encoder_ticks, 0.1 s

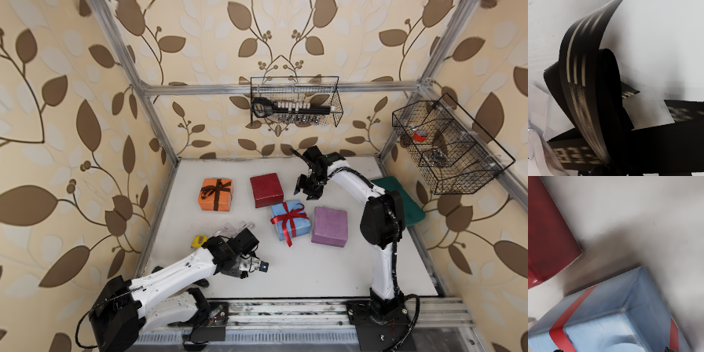R joints 23 123 110 -65 -14 42, 413 -85 116, 9 31 -95, -28 -90 -33, 56. L joints -49 63 39 -53 -13 55, 160 175 78, 29 -2 -96, -93 22 -29, 15. Camera -109 63 885, 64 1 -77, -1 -100 -2
2308,3452,3305,1308,1886,2523,56,1487,2770,2489,1447,1905,2676,15

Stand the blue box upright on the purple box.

2282,3480,3400,1264,1827,2546,56,1459,2748,2434,1527,1879,2623,11
